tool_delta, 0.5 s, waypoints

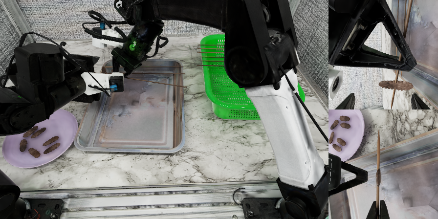R -142 371 453, -59 80 -13, 28 35 89, 2. L -190 344 446, 26 34 90, -1 94 -35, 67. Camera 500, -2 75 66, 100 2 0

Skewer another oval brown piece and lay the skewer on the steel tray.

R503506501498500496498 L455527452463469488501
